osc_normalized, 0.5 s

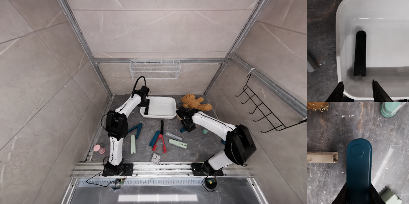R 273 -221 95, 14 -30 -94, -91 -41 -1, 29. L 474 143 137, 37 -4 -93, -8 -100 1, 42. Camera -47 65 801, 64 0 -76, -1 -100 0

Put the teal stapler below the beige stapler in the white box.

[0.320, 0.158, 0.132, 0.002, -0.004, 0.353, 1.00, -0.438, 0.109, 0.003, -0.001, -0.050, 0.072, -0.06]
